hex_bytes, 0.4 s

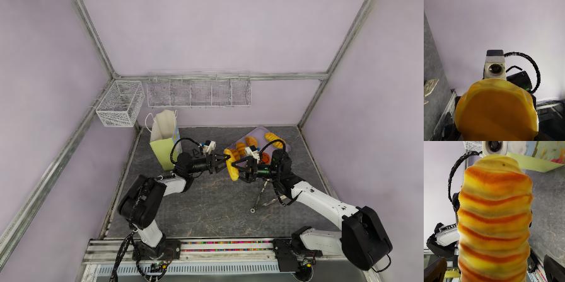R 97 641 372, -98 11 14, 13 98 14, 97. L 66 638 416, 98 -13 13, -11 -98 -13, 55. Camera 900, 0 77 64, 100 0 0

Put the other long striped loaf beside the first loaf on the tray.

7B58048D17F37F87E50E28008008008008008007B4
